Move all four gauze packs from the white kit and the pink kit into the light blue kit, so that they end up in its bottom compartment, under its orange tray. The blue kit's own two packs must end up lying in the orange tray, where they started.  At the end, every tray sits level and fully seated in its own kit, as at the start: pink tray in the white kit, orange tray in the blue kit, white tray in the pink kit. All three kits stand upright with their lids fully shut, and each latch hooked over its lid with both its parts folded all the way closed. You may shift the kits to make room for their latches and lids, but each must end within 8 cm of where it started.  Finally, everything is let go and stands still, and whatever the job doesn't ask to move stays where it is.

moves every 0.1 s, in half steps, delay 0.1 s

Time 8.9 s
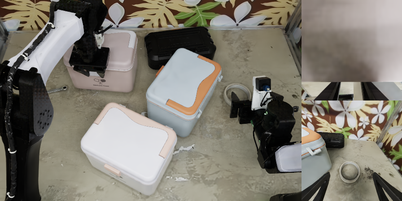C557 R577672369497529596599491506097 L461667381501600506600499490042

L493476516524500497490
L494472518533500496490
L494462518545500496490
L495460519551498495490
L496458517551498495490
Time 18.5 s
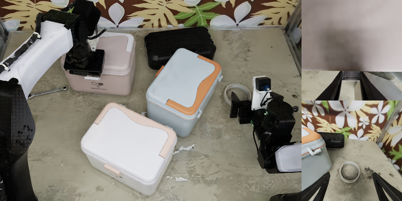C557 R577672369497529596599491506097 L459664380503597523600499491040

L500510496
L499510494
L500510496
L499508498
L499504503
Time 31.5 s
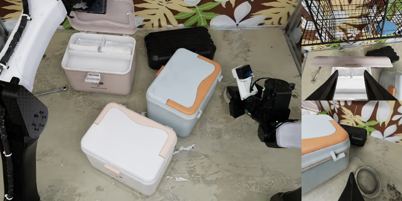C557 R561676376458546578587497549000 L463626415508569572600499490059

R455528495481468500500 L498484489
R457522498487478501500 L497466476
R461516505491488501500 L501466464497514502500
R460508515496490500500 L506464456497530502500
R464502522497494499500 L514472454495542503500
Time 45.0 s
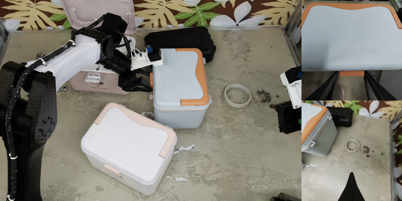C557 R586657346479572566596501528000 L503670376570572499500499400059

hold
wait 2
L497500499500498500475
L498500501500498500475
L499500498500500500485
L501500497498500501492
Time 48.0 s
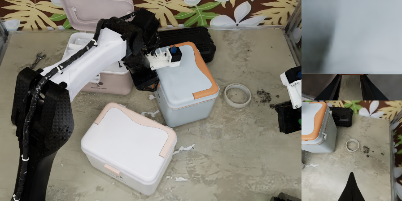C557 R586657346479572566596501528000 L503668373526596508531499405042

L510482494494506513490
L522478501501506494490
L532472511510506482490
L533470512513506468490
L535466511517508459490
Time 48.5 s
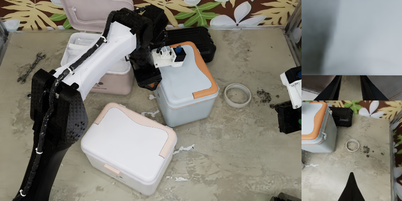C557 R586657346479572566596501528000 L503668373522597506531499405042

L532462511519508451490
L531458512521508447490
L528454511521508447490
L527452509521508447490
L526452508521508447490
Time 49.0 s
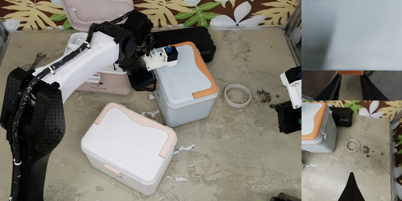C557 R586657346479572566596501528000 L503668374543589513531499405042

L523452507521508447490
L523450507521508447490
L523450507521506447490
L523448507521506447490
L523446507521506447490
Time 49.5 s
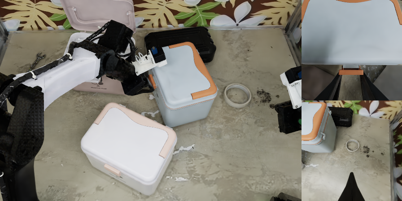C557 R586657346479572566596501528000 L503669373564574520530499405042

L523446507524508443490
L523444507527508441490
L520444506528508438490
L520444506528508435490
L518456503527506441490
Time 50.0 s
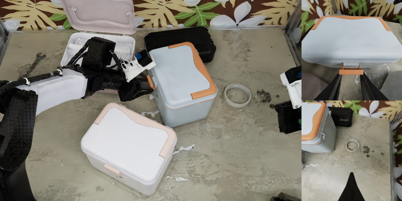C557 R586657346479572566596501528000 L503669373582550526530499405042

L516464499522506449490
L516470499519508458490
L514476501514508470490
L513480499509508480490
L511486498505508490490
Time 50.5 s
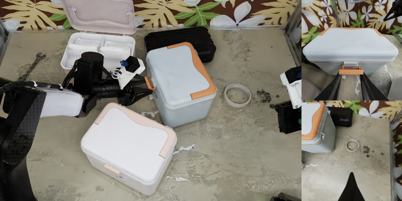C557 R586657346479572566596501528000 L502669373590532529531499405042

L510492496503508493490
L507498496501506494490
L507500496500506496490
L507500496500506496490
L509500495501506497490
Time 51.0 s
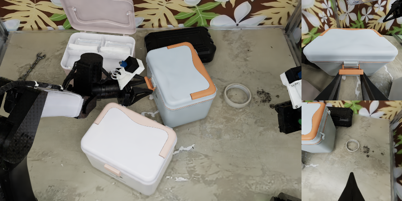C557 R586657346479572566596501528000 L502669373590531529531499405042

L509500495501506497490
L507500496501506497490
L507500496501506497490
L507500496501506497490
L507500496501506497490
L506498494
L506498494
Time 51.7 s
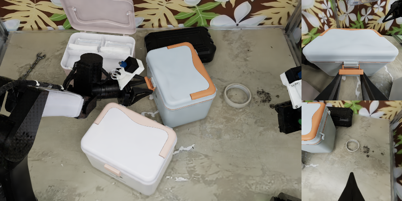C557 R586657346479572566596501528000 L502669373591530529530499405042

L506498494
L506498494
L506498494
L504498495
L503498498
hold
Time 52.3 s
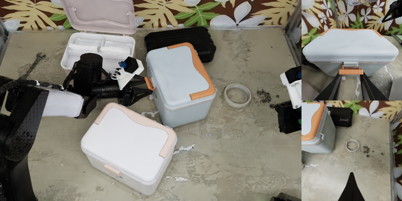C557 R586657346479572566596501528000 L502669373591530528530499405042

hold
hold
hold
L500498500500500500518
L500498500500500500518
L501496502500500500513
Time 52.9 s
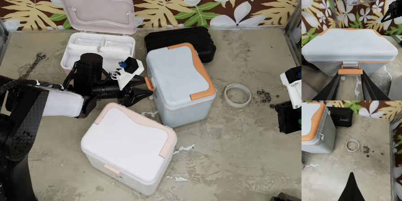C557 R586657346479572566596501528000 L503670371592531525527496404058

L499490510504496500500
L499488510506496499500
L499488510507496500500
L497484511502496515500
L496480509497496530500
L494474509494496544500
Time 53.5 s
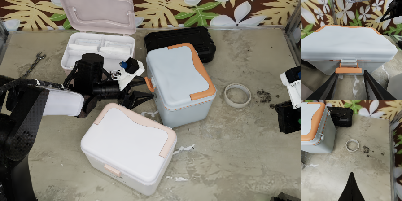C557 R586657346479572566596501528000 L503671372590536524528494404059

L488468500494498551500
L482474494491498557500
L478486490488498561500
L474496485485498563500
L473500479482500563500
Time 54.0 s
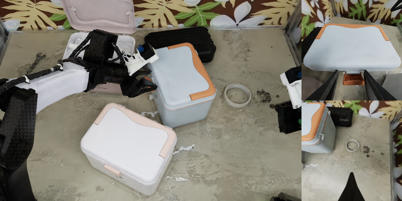C557 R586657346479572566596501528000 L505662375576560522529499404059

L471510480479500565500
L469524479475498567500
L466532476472498569500
L464528473472498569500
L463520474474498568500
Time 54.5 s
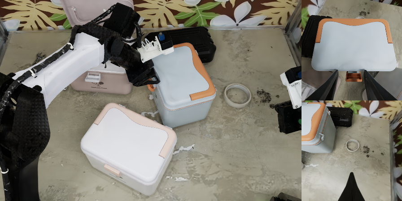C557 R586657346479572566596501528000 L506658376553583517530500405059

L462516472474500568500
L458520470479500553500
L454524467482500539500
L453526466485500528500
L467516481492500517500
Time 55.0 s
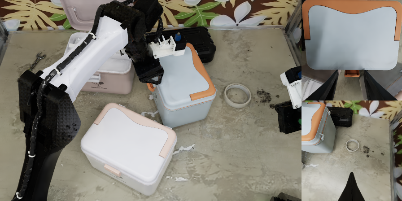C557 R586657346479572566596501528000 L505659373531595508530499405059

L478510490496502512500
L482508494498502508500
L486506497498502508500
L491504501
L496504500
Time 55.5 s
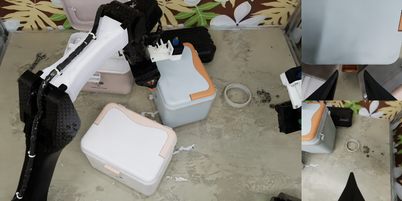C557 R586657346479572566596501528000 L502660372526596507529499404059

hold
hold
hold
L500506504499500498480
L503510508499500498480
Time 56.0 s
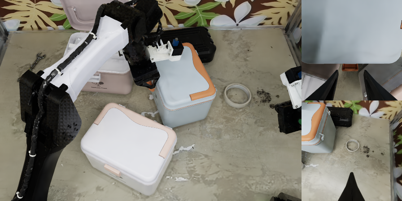C557 R586657346479572566596501528000 L502660372525597507529499404050

L503516508499500498489
L504520507
L506518506
L504522502
L504522502
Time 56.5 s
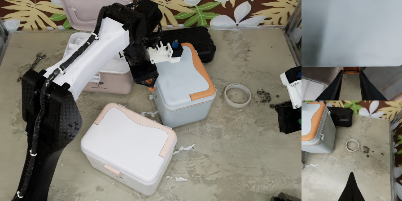C557 R586657346479572566596501528000 L502663373524597506529498404040

L506520501
L506508501
L506498501504500495500
L506490501504500495500
L504486500504500495500
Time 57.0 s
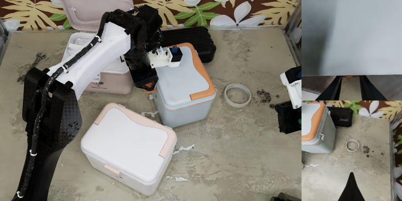C557 R586657346479572566596501528000 L502668373524597505529498404040

L503484498
L504484500
L506484499
L510482501
L514482501
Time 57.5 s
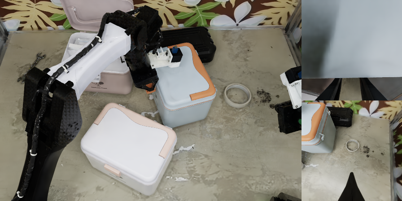C557 R586657346479572566596501528000 L502668373524597505529498404040

L513482502
L511482503
L507486500
L507488500
L507488500
L507490500
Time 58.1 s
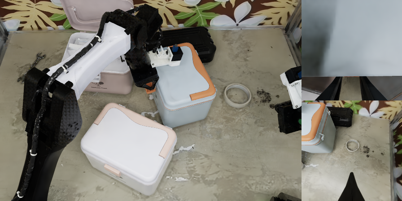C557 R586657346479572566596501528000 L502667374525597506529499404040

L506494499
L503500498
hold
hold
L502500499500500500486
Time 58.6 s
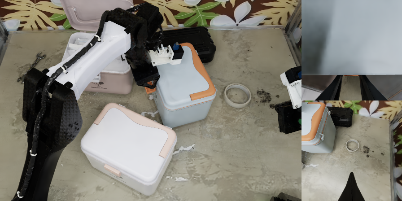C557 R586657346479572566596501528000 L503666374526596507529499404040

L500500500500500500486
L500500500500500500493
hold
hold
hold
L499500503500500500506
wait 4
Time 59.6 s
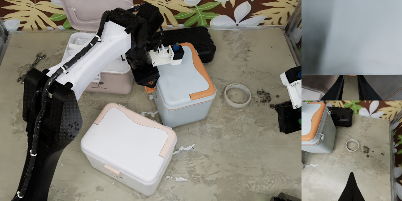C557 R586657346479572566596501528000 L503666373526596506529498404030

L506490506504500491500
L512480509509502480500
L518468510512502469500
L521452511514502461500
L525434510517502452500
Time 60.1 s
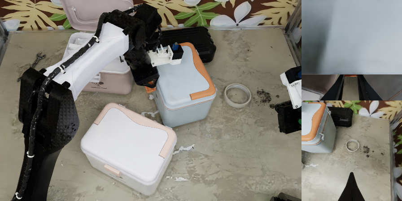C557 R586657346479572566596501528000 L504666374531595508530498404030

L528418511522504444500
L533404512525504438500
L537394515525504433500
L540394515526504432500
L543398516526504432500
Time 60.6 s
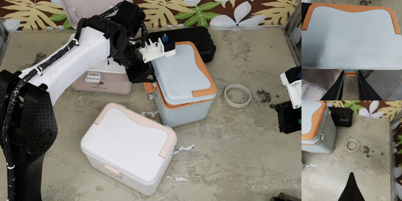C557 R586657346479572566596501528000 L505658374555582515530498405031

L542402514525502433500
L542402511524504436500
L543404509522504444500
L543406509518504453500
L547402508516506462500
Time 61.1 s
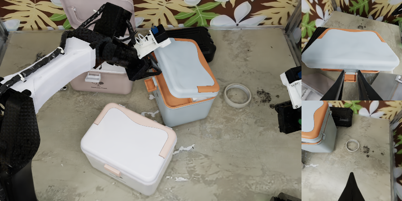C557 R586657346479572566596501528000 L509650376573565522532496405031

L549402507516506469500
L552400508515506474500
L556400510514506477500
L543424509512506481500
L528460507506504487500
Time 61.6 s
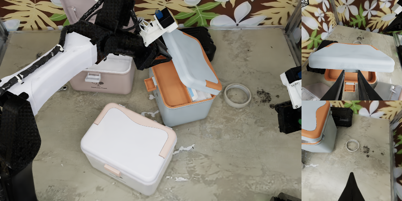C557 R586657346479572566596501528000 L516637378579556525531499405031

L514482503503504489500
L513486502504504491500
L512486504504504491500
L514486503504504491500
L511486503502504492500
L511488503502504492500
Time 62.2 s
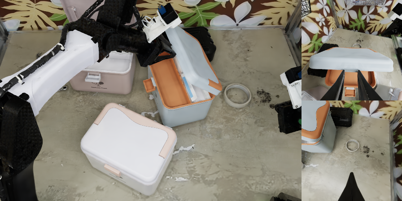C557 R586657346479572566596501528000 L517636378580554525530498405030

L508490502501502494500
L506494501
L502496499
hold
hold
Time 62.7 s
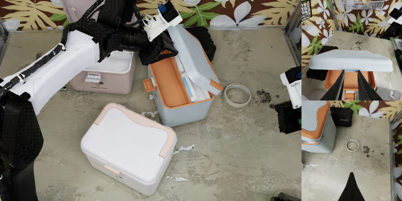C557 R586657346479572566596501528000 L519635378582552524529498404030

hold
L512492504
L526484508
L536476513
L541476513
L540482511
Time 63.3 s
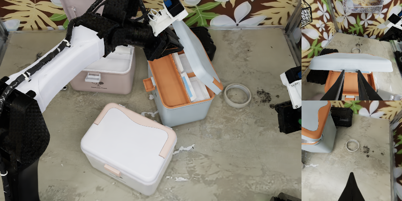C557 R586657346479572566596501528000 L524631380583550523528499404031

L536486513498496504500
L522494510498494504500
L518498510499494506500
L518498510499494506500
L521496511499494506500
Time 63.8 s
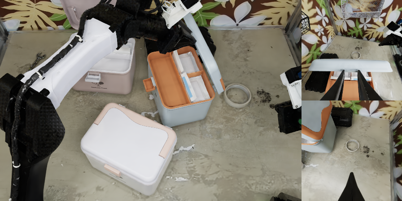C557 R586657346479572566596501528000 L531628382584550522527498404030

L515500509499494506500
L510502508499494506500
L510502508499494506500
L511502510500494504500
L512502509500494504500
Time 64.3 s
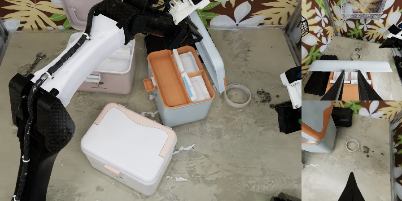C557 R586657346479572566596501528000 L534626383583551522527498404030

L512502509500494504500
L512502509500494504500
L507504507500494504500
L501506506500494504500
L497506507500494504500
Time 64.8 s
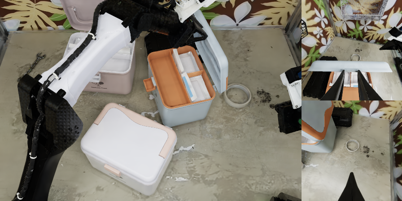C557 R586657346479572566596501528000 L537626384583551522527498404030

L497506507500494504500
L496506505500494504500
L496506505500494504500
L496506505500494504500
L496506505500494504500
